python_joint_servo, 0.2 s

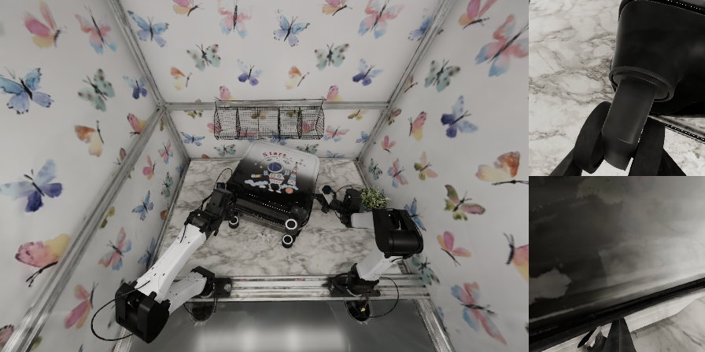R joints -2 99 33 40 -46 -28, 386 -199 107, 65 70 -30, 75 -65 14, 0. L joints -24 61 52 -44 -17 -18, 274 237 193, 65 4 -76, 1 -100 -5, 59. Camera -116 65 897, 63 0 -78, -1 -100 0
right.servo_j([-0.044, 1.723, 0.574, 0.692, -0.811, -0.495])
right.gripper.move(0.000)
left.servo_j([-0.415, 1.058, 0.905, -0.770, -0.293, -0.315])
left.gripper.move(0.059)

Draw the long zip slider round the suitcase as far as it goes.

right.servo_j([-0.041, 1.720, 0.575, 0.702, -0.837, -0.499])
left.servo_j([-0.407, 1.062, 0.899, -0.747, -0.298, -0.378])
left.gripper.move(0.024)
